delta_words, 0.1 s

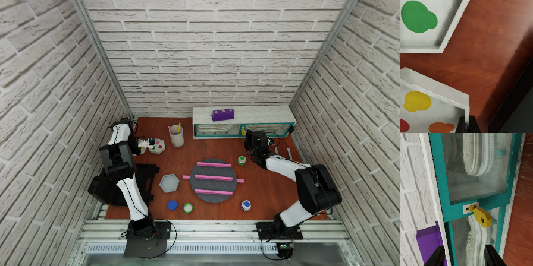R 279 729 576, -2 39 92, -2 92 -39, 38. L -371 821 508, 0 100 0, 28 0 -96, 3. Camera 879, 0 78 63, 100 0 0

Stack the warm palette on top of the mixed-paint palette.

R tipaway 0 close 1 L right 34 up 26 away 9 tipaway 1 cw 14 close 3
